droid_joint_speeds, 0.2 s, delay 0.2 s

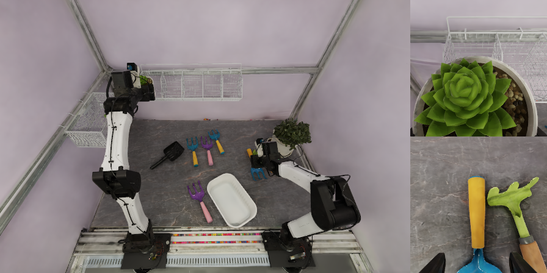R joints 11 88 47 -10 2 1, 381 -239 72, 62 8 -78, 14 -99 1, 60. L joints 3 111 134 -45 3 1, 542 327 421, 93 -1 -38, -1 -100 0, 82. Camera -112 50 868, 64 0 -77, -1 -100 0

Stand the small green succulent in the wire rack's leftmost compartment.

[-0.02, 0.47, -0.02, 0.48, -0.05, -0.04, 0.34, 0.03, 0.38, 0.23, 0.45, 0.03, -0.01, 0.54]
